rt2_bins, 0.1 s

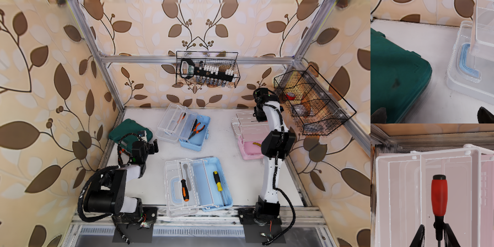R 526 -421 140, 26 -38 -89, -96 -9 -25, 17. L 374 292 95, 91 -1 -41, 3 -100 9, 93. Camera -130 60 882, 64 1 -77, 1 -100 0

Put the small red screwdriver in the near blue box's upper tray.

0 128 128 128 128 128 128 208 128 128 128 128 128 128 0
